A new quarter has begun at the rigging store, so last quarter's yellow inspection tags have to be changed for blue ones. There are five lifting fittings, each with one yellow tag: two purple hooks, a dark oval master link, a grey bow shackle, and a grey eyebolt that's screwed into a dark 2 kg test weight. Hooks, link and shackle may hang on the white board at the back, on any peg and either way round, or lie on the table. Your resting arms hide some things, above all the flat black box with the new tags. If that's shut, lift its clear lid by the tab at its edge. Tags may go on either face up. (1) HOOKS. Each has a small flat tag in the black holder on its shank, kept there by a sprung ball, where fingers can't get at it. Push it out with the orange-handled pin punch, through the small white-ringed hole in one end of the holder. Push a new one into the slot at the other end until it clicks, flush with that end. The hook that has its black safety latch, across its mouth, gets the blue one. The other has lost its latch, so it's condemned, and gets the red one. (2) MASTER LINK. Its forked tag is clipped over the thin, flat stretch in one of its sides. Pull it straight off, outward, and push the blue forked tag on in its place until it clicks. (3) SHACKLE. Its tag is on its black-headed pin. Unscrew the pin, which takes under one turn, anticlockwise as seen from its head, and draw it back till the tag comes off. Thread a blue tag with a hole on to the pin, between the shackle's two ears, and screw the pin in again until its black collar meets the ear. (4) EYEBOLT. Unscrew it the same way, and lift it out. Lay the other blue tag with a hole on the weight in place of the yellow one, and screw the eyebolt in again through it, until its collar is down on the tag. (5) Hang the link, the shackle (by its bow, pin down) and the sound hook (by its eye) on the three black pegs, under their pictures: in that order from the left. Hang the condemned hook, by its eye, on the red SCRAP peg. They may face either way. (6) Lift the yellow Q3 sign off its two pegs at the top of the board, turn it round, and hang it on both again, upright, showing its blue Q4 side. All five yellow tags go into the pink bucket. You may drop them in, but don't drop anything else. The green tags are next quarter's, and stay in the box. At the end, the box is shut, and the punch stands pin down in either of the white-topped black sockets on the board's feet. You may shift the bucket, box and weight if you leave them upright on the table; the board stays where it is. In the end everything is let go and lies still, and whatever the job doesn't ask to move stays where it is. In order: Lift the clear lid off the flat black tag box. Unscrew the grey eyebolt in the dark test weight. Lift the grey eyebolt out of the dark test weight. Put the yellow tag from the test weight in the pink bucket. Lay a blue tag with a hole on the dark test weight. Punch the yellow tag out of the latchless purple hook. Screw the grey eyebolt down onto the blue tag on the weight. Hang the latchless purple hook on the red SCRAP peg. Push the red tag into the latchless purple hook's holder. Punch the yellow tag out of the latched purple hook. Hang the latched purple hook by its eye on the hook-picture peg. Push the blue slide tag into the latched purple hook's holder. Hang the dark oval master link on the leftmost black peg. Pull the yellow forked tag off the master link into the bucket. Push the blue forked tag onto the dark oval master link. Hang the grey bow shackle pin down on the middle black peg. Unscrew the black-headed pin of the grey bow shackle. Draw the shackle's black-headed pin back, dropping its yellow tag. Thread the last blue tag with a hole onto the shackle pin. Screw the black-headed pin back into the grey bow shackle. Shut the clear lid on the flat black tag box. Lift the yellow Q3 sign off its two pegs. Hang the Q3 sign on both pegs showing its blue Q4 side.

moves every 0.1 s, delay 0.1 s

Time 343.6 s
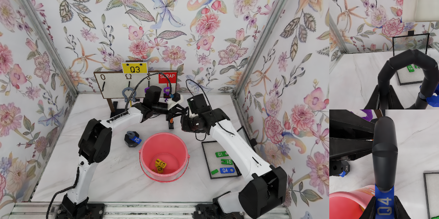C550 R527667365479585548597523503025 L529667384597524501500505400014

R500494514505501501490 L503501491499503500490
R499493517505501501490 L504501489498504500490
R499492518506501501490 L504502488498504500490
R499491519507502501490 L505502485498505500490
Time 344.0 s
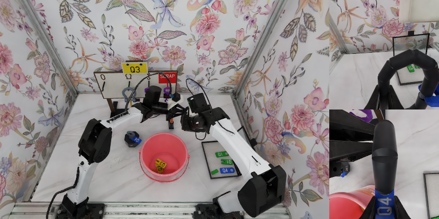C550 R527667366479585548597523503025 L529667384597523501500506400014

R500489518508502501490 L506502483497506500490
R500489516508502501490 L506503483497506500490
R499490516508502501490 L505503484497505501490
R499490515508502501490 L505503484497505501490
R499490515508502501490 L505503484497505501490
R499490516508502501490 L505503484497505501490
R499490515507502501490 L505503484497505501490
R499490515507502501490 L505503485497505501490
R499490515507502501490 L505503485497505501490
R499490515507501501490 L504503486497505501490
R498493511505501501490 L502502491498503501490
R498496506503500500490 L499502497499501500490
R498498503502499500490 L498501502500499500490
R498501499500499500490 L497501506501498501490
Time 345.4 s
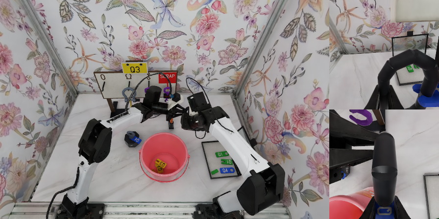C550 R527667367479585548597523503025 L529667383597523500499505400014

R498500499500499500520 L497500505
R498500499500499500520 L497500505
R498500499500499500517 L497500505
R499504493497499499500 L496497510502496500490
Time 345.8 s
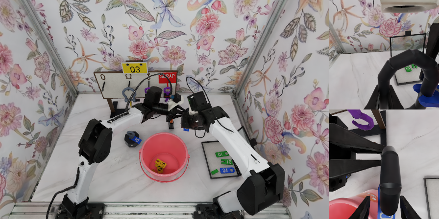C550 R527665370478582553597524503044 L530668381597524497496503400014

R500508489494499498500 L494496514503495499490
R501509489494499498500 L495496514503495499490
R503503486494499499500 L495496513503495499490
R504496485495499499500 L495496512503495499490
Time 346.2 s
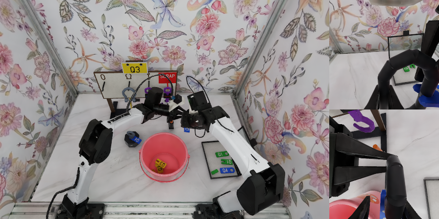C550 R527665369479583551597523503044 L530668381597524497496503400014

R503494487497499499500 L496496510503496499490
R502491486 L497497507502498499490
R502492484 L499498502
R503491482
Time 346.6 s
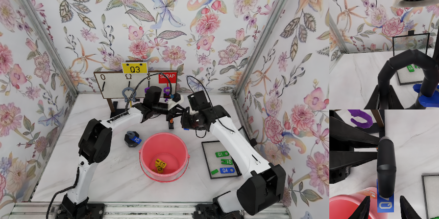C550 R528665367480585549598522502044 L529668384597524501500506400014

R502490483
R501491484
R501493484
R501494485
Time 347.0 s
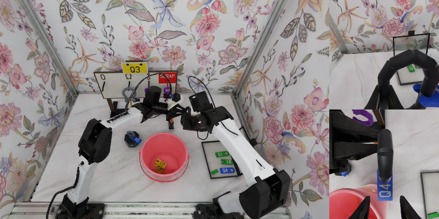C550 R529662363479585549597522503044 L529668384597523501500506400014

R502494486
R502495489
R501497491
R501498493
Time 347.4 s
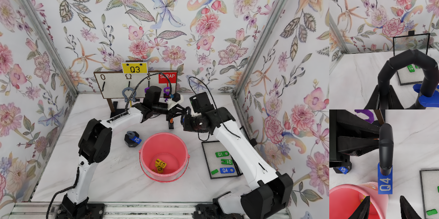C550 R529661362479585549598522504044 L529668384597523501500506400014

R500498493
R500497493
R500498493
R501498494
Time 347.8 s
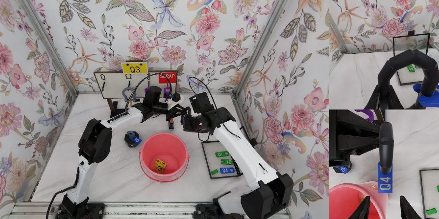C550 R529661361479585549598522504044 L529668384597523501500506400014

R501499496
R500501498
R500502499
R500502500
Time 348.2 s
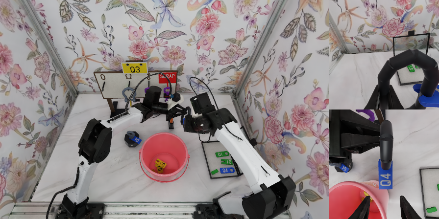C550 R529660360479584549597522503044 L529668384597523501500506400014

R500502500
R500502501
R500502501
R500502501
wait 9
R498499497498502503500 L491500501500496500490
R497497493497504506500 L482499503500492499490
R495493488494507511500 L469496506502486498490
R494489483493509515500 L459485513505481495490
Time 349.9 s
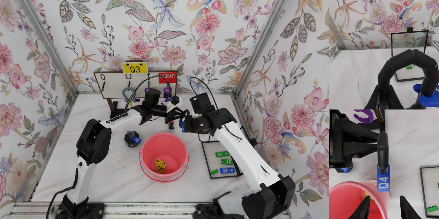C550 R529661359479585548597525500044 L526673381596526502502501400014

R494487483493509515500 L460477519507480494490
R493482481494510516500 L459473522508479493490
R493480480494511517500 L459475522508478493490
R494479481495510517500 L462482518506480494490
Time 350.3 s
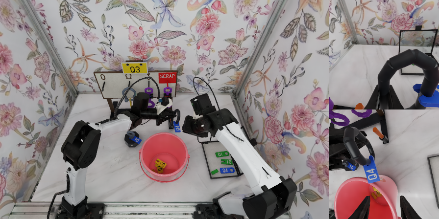C550 R527660355472586543593536488044 L513670382595524520519504402014

R492478480495510518500 L459483519506479494490
R491477479495510518500 L457482521506477494490
R492480481495510516500 L459483519505479494490
R492480480494510517500 L457481520506478494490
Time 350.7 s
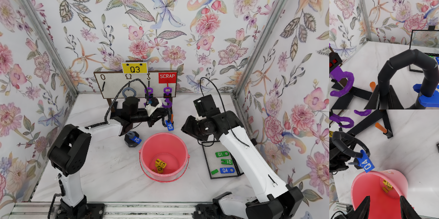C550 R525656350465583542585548476044 L501670384591522536536505407014

R492481480493510518500 L455480520506477494490
R492482480494509516500 L458483518506479494490
R492483479493509517500 L456483518506478494490
R491484478492510517500 L453483518506477494490
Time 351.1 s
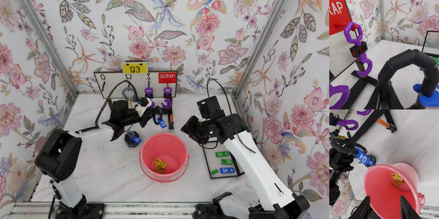C550 R524652347457580542574558465044 L489669387583519552552506415014

R492486479493509516500 L456484517505479495490
R491487478492509516500 L454482517506478494490
R491488478492509517500 L452482517506477494490
R491488480492508516500 L455485515506478495490
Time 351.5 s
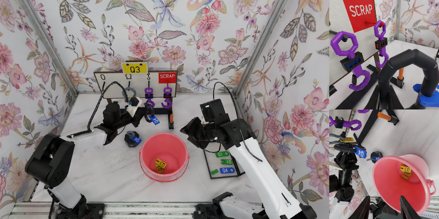C550 R522649341450576542561565454044 L477668389573516566566506425014

R491487481493509517500 L453485516506478495490
R490484482493510518500 L450483516506477494490
R491485483494509516500 L453484514506478494490
R491483484494509517500 L451484514506477494490
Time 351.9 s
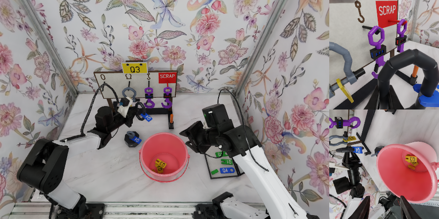C550 R520647336444572541547568444044 L464668391561514578578506438014

R490483484494510518500 L450484514506477494490
R491485485495509517500 L453485513506479495490
R490483485495509517500 L450484512506478495490
R491481486495510518500 L448484512506477495490
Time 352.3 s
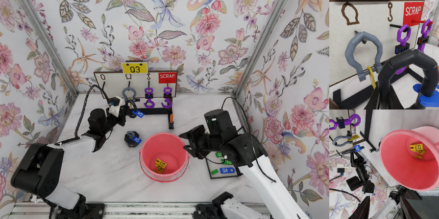C550 R518644331439567542531570435044 L452667393547512588588505453014

R492483488495509516500 L452485510506478495490
R494485491496509514500 L449485510506477495490
R495486493497508512500 L447486510506477494490
R496488495498507510500 L450486509506478495490
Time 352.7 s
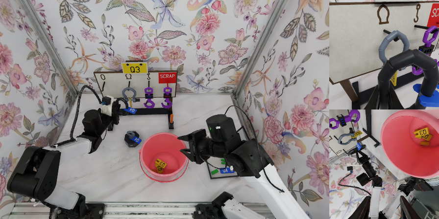C550 R516641326433561542518568429044 L440666395530510595595504469014

R498490498499505508500 L452485508506479495490
R499492501501504505500 L458485507506481495490
R499493502502502504500 L461486506506483496490
R499494501502501503500 L464487505506484496490
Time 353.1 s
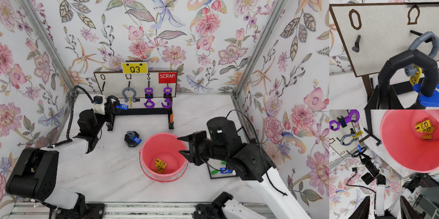C550 R515640326433560544512567427044 L429665398516509598599502484014

R499494501503501502500 L469488504506486497490
R500494500503500502500 L477488503506489497490
R500496500 L479489503506490497490
R500498500 L479490503505491497490
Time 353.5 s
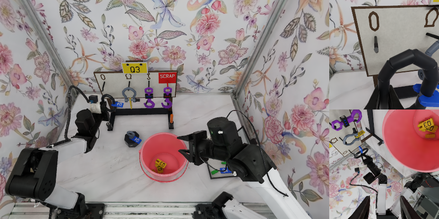C550 R515639326432557545510569428044 L424664398509507599600501491014

L478491503505490497490
L478491503504490497490
L479491503505490497490
L479492503504491497490
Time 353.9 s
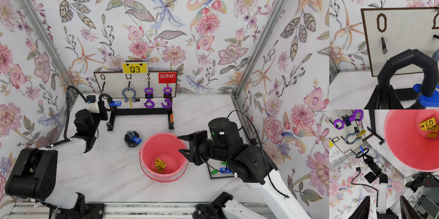C550 R515638326431556546510570429044 L421664399504506600600501496014

L482492503505492498490
L485492502504493498490
L488492502504494498490
L489493502504494498490
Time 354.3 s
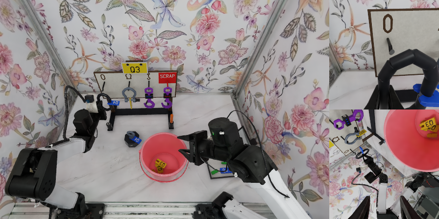C550 R515638326431556546510570429044 L419664399502506600600500498014

L489493502504495498490
L489493502504495498490
L491494502503496499490
L494496502502497499490
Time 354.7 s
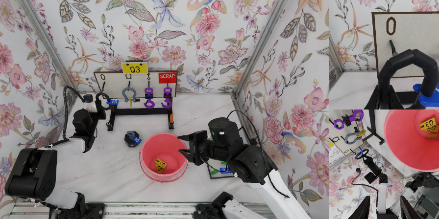C550 R515638326431556546510570429044 L417662399499503600600499501014

L497499502
L499500502
L500501502
L500502502
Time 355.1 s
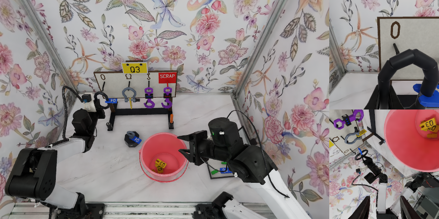C550 R515638326431556546510570429044 L417661399497502600600499503014

L500502501
L501500501
hold
hold
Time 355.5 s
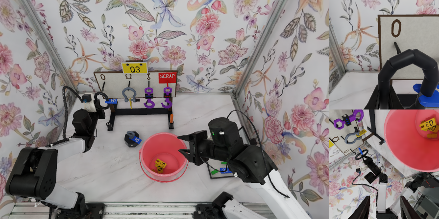C550 R515638326431556546510570429044 L416662399497503600600499503014

hold
hold
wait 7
L500499504
L500497508
